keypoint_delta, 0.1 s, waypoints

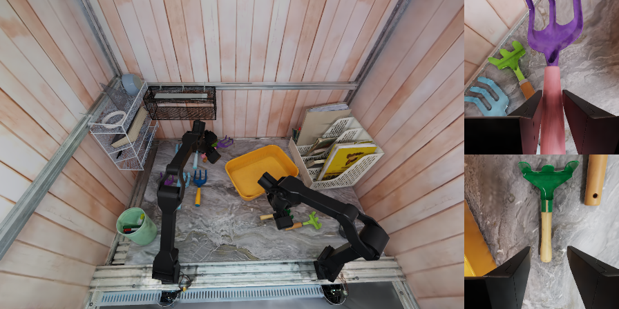R 188 800 335, 2 100 10, 21 9 -97, 37. L -118 782 670, 27 83 48, 66 20 -73, 16. Camera 892, 0 77 63, 100 0 0

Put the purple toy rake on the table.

R499501501501499502503499494 L501562504489497511510504487
